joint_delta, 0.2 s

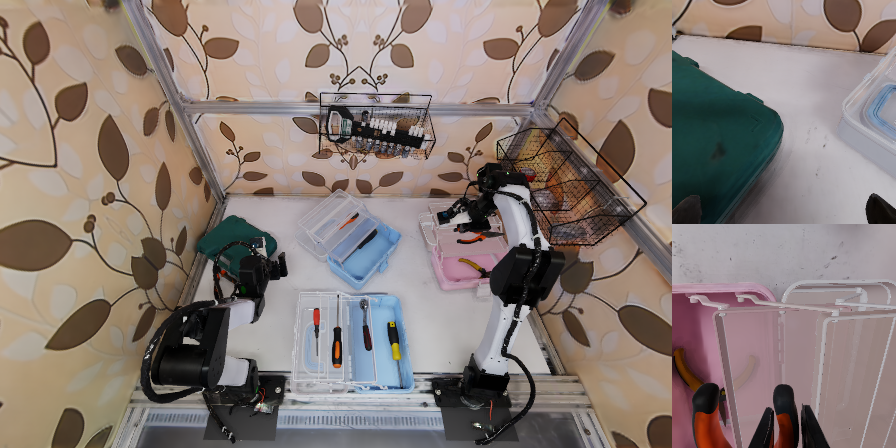R joints -7 121 123 -82 -7 -103, 438 -343 174, 19 9 -98, 98 9 19, 12. L joints -3 81 21 36 -2 -7, 374 292 95, 91 -1 -41, 3 -100 9, 93. Camera -130 60 882, 64 1 -77, 1 -100 0

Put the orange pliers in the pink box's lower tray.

R505477392583504507488
